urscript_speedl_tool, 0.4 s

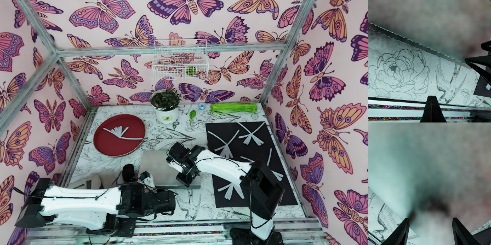R 1 818 318, -11 99 7, 57 1 82, 55. L -102 772 216, 21 89 40, 87 -36 34, 0. Camera 881, -1 78 62, 100 2 0

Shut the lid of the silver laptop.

speedl(in_tool([-0.007, 0.000, 0.043, 0.00, 0.00, 0.00]), a=5) # right
rq_move(152) # right
speedl(in_tool([0.000, 0.000, 0.000, 0.00, 0.00, 0.00]), a=5) # left
rq_move(255) # left
